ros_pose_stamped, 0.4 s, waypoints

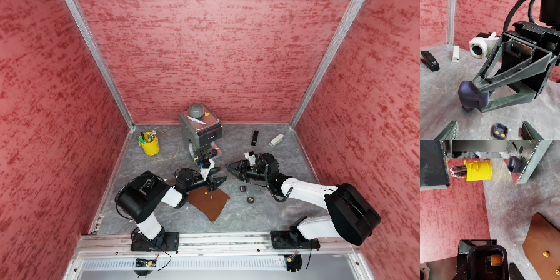R 277 -32 166, 39 86 -32, -11 -31 -95, 30. L 252 11 158, 37 -93 -6, -91 -37 20, 54. Camera -139 79 870, 64 -2 -77, -2 -100 1
right_pose: {position: {x: 0.2765, y: -0.0317, z: 0.1656}, orientation: {x: -0.797, y: 0.161, z: -0.133, w: 0.567}}
right_gripper: {position: 0.0299}
left_pose: {position: {x: 0.2524, y: 0.0111, z: 0.1575}, orientation: {x: 0.639, y: -0.346, z: 0.528, w: 0.440}}
left_gripper: {position: 0.0540}

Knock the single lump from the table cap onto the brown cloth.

right_pose: {position: {x: 0.2754, y: -0.0351, z: 0.1709}, orientation: {x: -0.791, y: 0.162, z: -0.147, w: 0.571}}
right_gripper: {position: 0.0190}
left_pose: {position: {x: 0.2551, y: 0.0067, z: 0.1654}, orientation: {x: 0.626, y: -0.347, z: 0.542, w: 0.440}}
